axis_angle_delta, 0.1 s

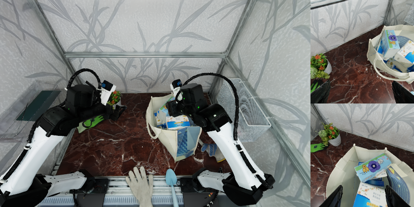R 286 -150 401, 74 33 -59, 40 -92 -1, 65. L 273 119 415, 71 -48 -52, -57 -82 -1, 95. Camera -124 -60 881, 65 -1 -76, -1 -100 0

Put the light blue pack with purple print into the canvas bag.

right position: 0.6 1.9 1.6; rotation: 0.17 -0.58 0.80 8.8; gripper: 6.6
left position: 0.0 0.0 0.0; rotation: -0.40 0.31 0.86 0.1
